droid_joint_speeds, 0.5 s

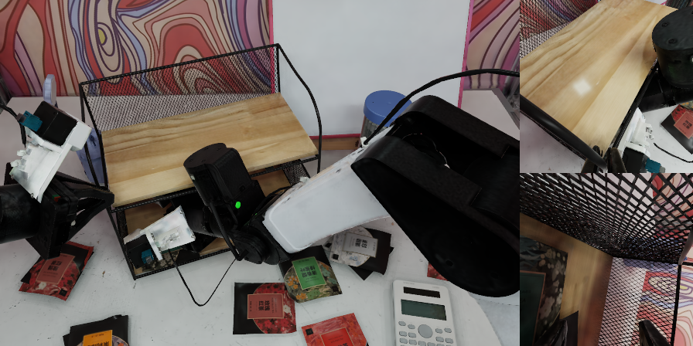R joints 50 128 72 27 -4 -85, 369 146 55, 52 71 -47, 37 31 88, 51. L joints -6 51 33 -18 31 21, 275 188 188, 64 -58 -51, -67 -74 1, 4. Camera -65 -5 572, 70 1 -71, -1 -100 -2

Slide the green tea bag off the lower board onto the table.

[0.13, -0.18, -0.25, -0.05, 0.02, -0.01, 0.45, 0.00, 0.00, 0.00, 0.00, 0.00, 0.00, 0.99]
